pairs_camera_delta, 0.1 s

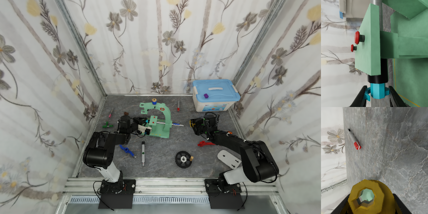R 233 120 938, -37 -16 91, 25 93 27, 53. L -109 99 941, 65 -31 70, -9 88 47, 30. Camera 897, 0 -63 -78

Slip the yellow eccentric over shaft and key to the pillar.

R: position x=-18 y=-14 z=-24 rotation rx=+7.5 ry=-7.6 rz=+3.6 grip=-14 | L: position x=+2 y=+0 z=-1 rotation rx=+0.1 ry=+0.4 rz=+0.3 grip=-13
